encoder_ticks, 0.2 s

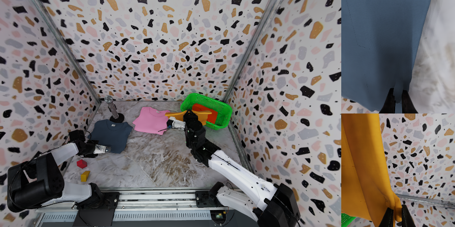R joints 37 66 46 13 39 -92, 353 -170 319, 99 -4 -9, 10 11 99, 9. L joints 25 86 38 -20 11 117, 284 400 29, 41 -3 -91, -91 7 -42, 9. Camera -56 -59 798, 64 -2 -77, -1 -100 1
2466,2798,2567,2200,2490,1002,9,2333,3027,2478,1816,2171,3381,9

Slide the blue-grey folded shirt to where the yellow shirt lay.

2411,2827,2622,2258,2512,1011,0,2331,3033,2469,1813,2157,3371,0
